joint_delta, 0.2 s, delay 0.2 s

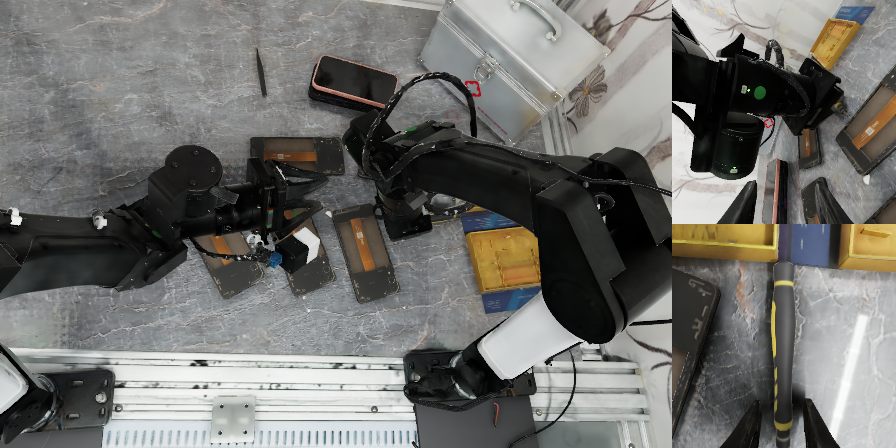R joints 28 100 55 -50 20 110, 251 -233 17, 5 -36 -93, -99 -15 0, 29. L joints -46 99 34 52 27 71, 246 -66 135, 26 -94 -21, -46 7 -88, 42. Camera -8 10 707, 34 -17 -93, -6 -99 15

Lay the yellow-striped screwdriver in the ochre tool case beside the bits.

R500499503494499506471 L500500500500500500499
